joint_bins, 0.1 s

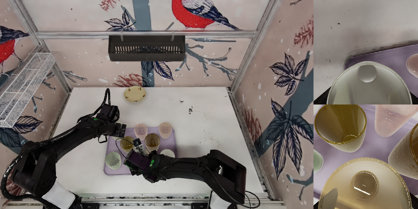R joints 69 95 55 -21 26 36, 211 18 68, 56 23 -79, 42 -91 3, 88. L joints -23 92 63 -33 -6 -12, 362 168 94, 46 -7 -89, -16 -99 -1, 90. Camera -113 -54 881, 64 0 -77, 0 -100 0

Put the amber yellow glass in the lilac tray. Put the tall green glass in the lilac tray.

127 128 129 126 127 128 255 128 128 129 128 128 128 255
